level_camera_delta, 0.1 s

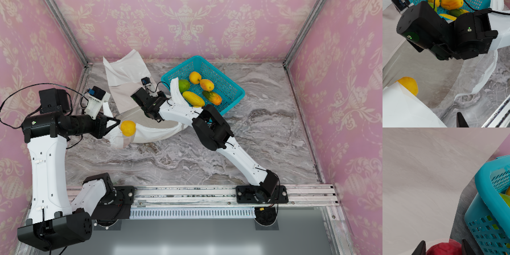R -150 808 620, 4 52 85, 92 -34 17, 35. L -255 611 360, 56 66 50, 79 -24 -56, 20. Camera 872, 1 88 48, 100 -1 0

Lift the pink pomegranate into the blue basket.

R497487486496498498539 L501499500500501500490
